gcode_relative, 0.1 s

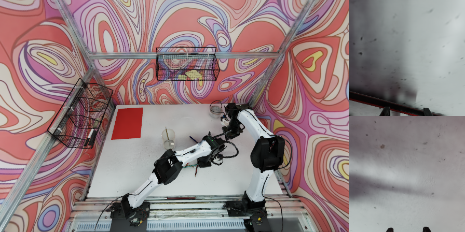R 357 -268 121, -10 -3 -99, 24 -97 0, 25. L 232 -88 28, -3 9 -100, -99 -13 1, 27. Camera -84 69 904, 62 0 -78, -1 -100 -1

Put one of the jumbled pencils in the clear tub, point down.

T1 G91 G1 X0.0 Y0.0 Z0.0 A0.0 B0.0 C0.0 S26.0
T2 G91 G1 X0.1 Y-0.4 Z0.2 A0.0 B0.0 C0.0 S26.2
